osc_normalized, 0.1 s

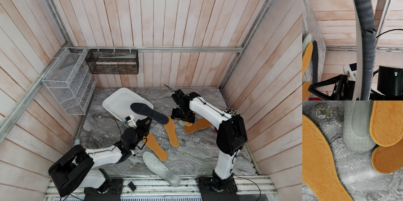R 344 -150 126, 13 -6 -99, -26 -96 2, 93. L 303 53 214, 84 -54 -3, 4 0 100, 5. Camera -122 49 892, 64 0 -77, -1 -100 0

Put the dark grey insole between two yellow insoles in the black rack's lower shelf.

[0.000, -0.031, -0.010, -0.002, 0.001, -0.058, -0.94, 0.067, 0.066, 0.025, 0.011, 0.015, 0.043, 1.00]
